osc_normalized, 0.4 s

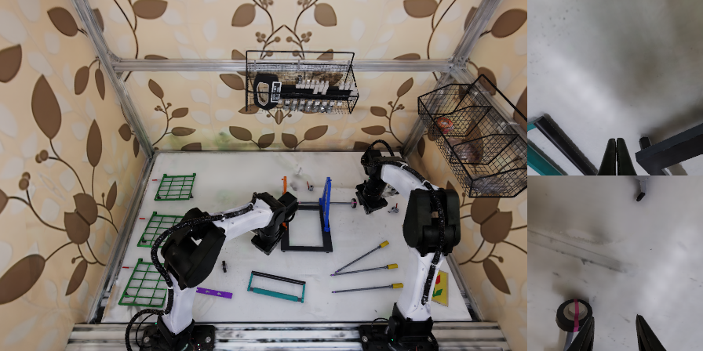R 410 -305 53, 5 -7 -100, -96 -29 -2, 36. L 264 52 51, 3 2 -100, 80 -60 1, 1. Camera -130 63 898, 63 0 -77, 0 -100 0

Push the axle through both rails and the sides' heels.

[0.080, 0.016, 0.000, 0.439, -0.056, -0.247, -0.07, 0.028, -0.555, 0.079, -0.005, -0.140, -0.430, 0.96]
